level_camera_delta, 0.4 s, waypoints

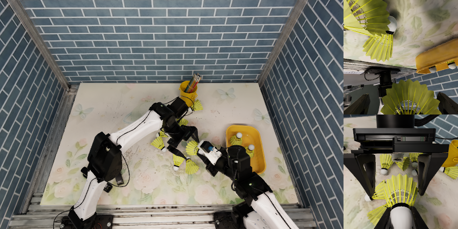R 128 761 340, -61 46 64, 63 -20 75, 25. L 85 789 374, 59 73 -33, 63 -18 75, 88. Camera 926, 1 82 57, 100 -1 0

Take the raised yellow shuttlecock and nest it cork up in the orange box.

R569505499477524497493 L483493492515506509499
